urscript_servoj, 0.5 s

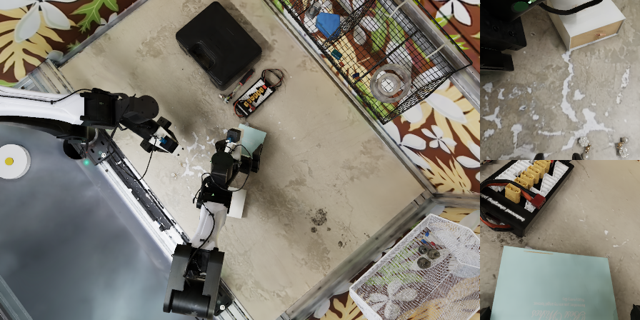R joints 40 107 43 31 18 -9, 374 -49 50, 79 28 -54, 49 -82 29, 94. L joints -36 69 31 -9 27 27, 202 61 104, 20 -73 -65, -96 -27 1, 21. Camera 278 -135 924, 6 7 -100, 77 -63 0
servoj([0.7042, 1.8646, 0.7432, 0.5337, 0.3156, -0.1605]) # right
rq_move(2) # right
servoj([-0.6283, 1.2057, 0.5432, -0.1560, 0.4789, 0.4681]) # left
rq_move(200) # left

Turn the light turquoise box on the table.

servoj([0.5923, 1.8944, 0.6827, 0.6492, 0.0801, -0.0195]) # right
rq_move(0) # right
rq_move(198) # left
